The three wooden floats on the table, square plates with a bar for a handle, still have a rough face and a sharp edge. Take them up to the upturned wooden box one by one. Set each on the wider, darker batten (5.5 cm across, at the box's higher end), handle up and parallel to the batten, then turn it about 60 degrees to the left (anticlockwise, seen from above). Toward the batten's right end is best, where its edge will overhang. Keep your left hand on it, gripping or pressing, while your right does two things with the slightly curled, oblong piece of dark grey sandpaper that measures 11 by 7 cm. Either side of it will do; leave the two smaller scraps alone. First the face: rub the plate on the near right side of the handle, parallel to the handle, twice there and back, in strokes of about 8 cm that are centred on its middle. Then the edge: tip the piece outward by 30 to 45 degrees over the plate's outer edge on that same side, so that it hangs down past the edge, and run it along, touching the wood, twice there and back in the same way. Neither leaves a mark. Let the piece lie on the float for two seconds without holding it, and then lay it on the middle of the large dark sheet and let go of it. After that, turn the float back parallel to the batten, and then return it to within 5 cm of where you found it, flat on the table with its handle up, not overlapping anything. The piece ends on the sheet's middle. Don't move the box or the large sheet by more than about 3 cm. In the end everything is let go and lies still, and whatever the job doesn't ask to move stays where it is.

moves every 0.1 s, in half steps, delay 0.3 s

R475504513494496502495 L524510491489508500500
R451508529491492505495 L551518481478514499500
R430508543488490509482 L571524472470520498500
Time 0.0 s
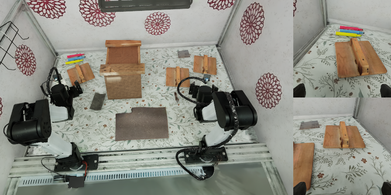C558 R575694392528529592596493473094 L387689392470533589594497533093

R427506550486492509484 L578524469466524500500
R431514545485494510477 L574534464461524499500
R434522541480494509484 L574542464457524499500
R434526539480494509488 L577536465457524499500
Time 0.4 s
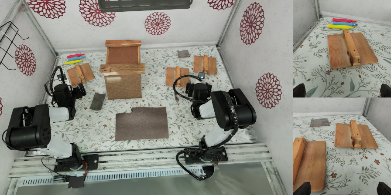C558 R565695397519534592598494481074 L396691390478543588597499525093

R432524540480494509495 L577524472460526500500
R455518527486498507500 L553510482472518500500
R460516523486498507500 L547510483474516499500
R461514523486498507500 L544510481476516498500
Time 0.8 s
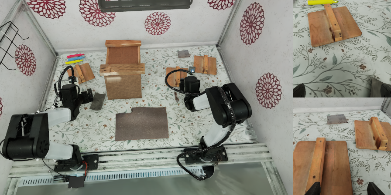C558 R553697404512543590599497489056 L409699384488561578599503513093

R455512527488496507500 L549504484478516498500
R463508520492496507500 L538498492486512497500
R478508510493498505500 L532496495486510497500
R489506504 L528496496488510496500
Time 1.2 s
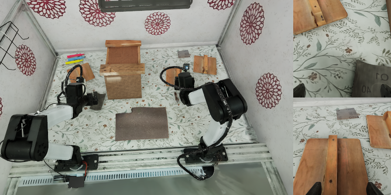C558 R547699408508549587600499491055 L415702381494571570600504504093

R492500507 L531496497488510496500
R491496510 L531498497490508495500
R491494510 L528500496490508495500
R491492510 L526500497490508495500
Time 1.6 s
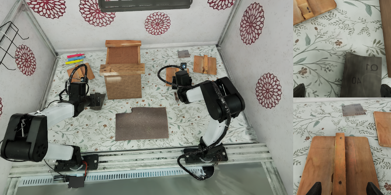C558 R546700408507552585600499492055 L419703379497576565600504499093

R492494507 L525498499490508497500
R495498504 L524496502492506496500
L520496501494504496500
L514494503
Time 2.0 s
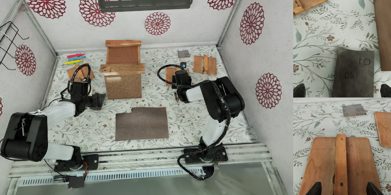C558 R545700409507551586600500492055 L422704378500579561600504496093

L510492505
L509490507
L510490509
L510488509
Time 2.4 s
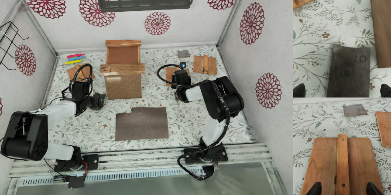C558 R544700409507552585600501492055 L423705377501580560600503495093

L509490507
L505496502
hold
hold
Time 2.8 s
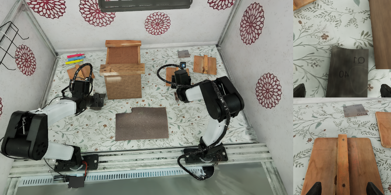C558 R544700409507551585600501492055 L424704378502580560600502494093

hold
hold
hold
R500514511 L503514501501506502492
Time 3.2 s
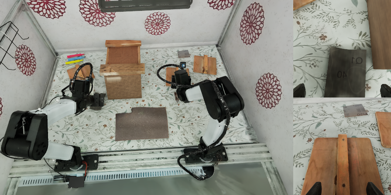C558 R544700409507551585600501492055 L425704378502581559600501494093

R501528521 L506528500501512502492
R501536525 L508536499501516502500
R501520521 L506530498503514501500
R501506519509500501500 L502528495503510501500
R500498517511500502500 L500526496503508501500
R502504516510500503500 L498526494503506501500
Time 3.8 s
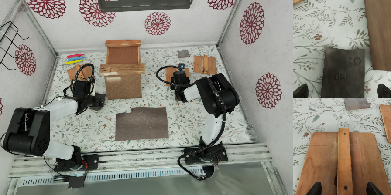C558 R544707411507555583600499492055 L426708378505581558599501489086

R503508514507500502500 L495528493
R502506512507500502500 L495526493
R502506512507500502500 L493524494
R502506512507500502500 L493524494
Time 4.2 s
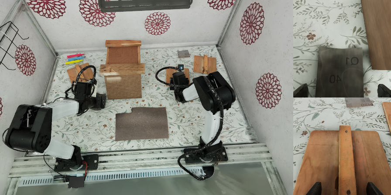C558 R543709412507554584600500492055 L427710378507581558599501486086

R504502511507500502500 L493520492
R503496509507500502500 L493516492
R505494507 L493512492
R505494507 L493512492
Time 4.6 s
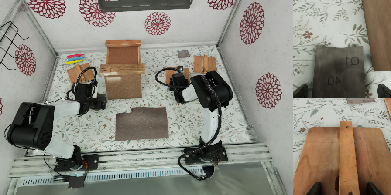C558 R543712413507553585600500492055 L427712379508581559599501486086

R505494507 L492514490
R505494507 L493514488
R506496504 L494512489
R505498502 L494504496
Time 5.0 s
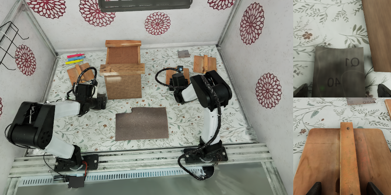C558 R543711413507552585600500492055 L427713379508580559599501486086

R503500501
hold
R501504497
hold
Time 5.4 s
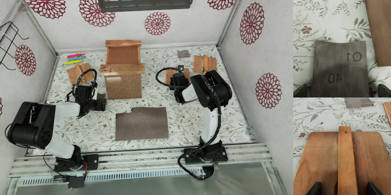C558 R544710414507550586600501491055 L426714378507580559599502486086

hold
R501502497
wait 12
R501502497497500499460 L500500500500502500472
R501502497497500499460 L500500500500502500472
R501502497498500501464 L500500500500502500485
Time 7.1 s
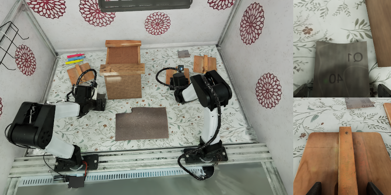C558 R544711414506550586600501492055 L426714378507580559599502485086

R499502498500500500481 L502500499500502500494
R499502498500500500481 L500500500500500500494
R499502498500500500481 L500500500500500500494
R500474496500492500490 L490478485501494502504
